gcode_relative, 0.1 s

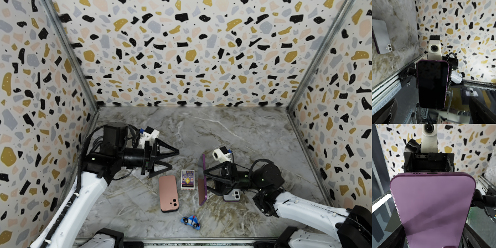R 154 -7 291, -4 98 17, 3 17 -98, 71. L 202 99 321, 8 -97 -25, 0 -25 97, 88. Camera -138 62 889, 65 -1 -76, 0 -100 1

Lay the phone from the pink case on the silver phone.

T1 G91 G1 X4.8 Y-6.0 Z-7.7 A-4.3 B-0.1 C0.0 S52.8
T2 G91 G1 X1.4 Y11.3 Z-0.9 A0.8 B0.7 C3.7 S88.9
